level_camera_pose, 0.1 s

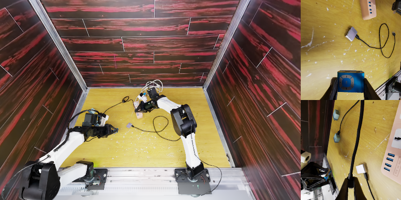R -107 776 526, -84 54 -5, 50 81 30, 10. L -249 784 371, 57 74 35, 79 -62 3, 40. Camera 891, -1 78 63, 100 1 0
R473694382416554495550581530010 L438696343557574535579438503040

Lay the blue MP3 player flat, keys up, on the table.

R478700377431571486560568543000 L432703339535586537592461505033
